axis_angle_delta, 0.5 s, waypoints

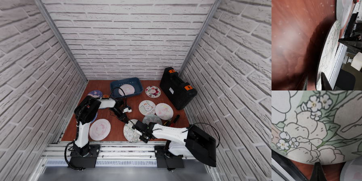R 103 -131 14, 5 9 -99, 87 -49 0, 0. L 213 19 20, -51 -61 -60, -39 -46 80, 25. Camera -51 -56 804, 63 -1 -78, 1 -100 1

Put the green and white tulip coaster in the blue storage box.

right position: -0.1 -0.4 -0.6; rotation: -0.69 0.40 -0.60 1.2
left position: -1.6 -1.4 0.0; rotation: 0.92 -0.38 0.14 2.6; gripper: 2.6
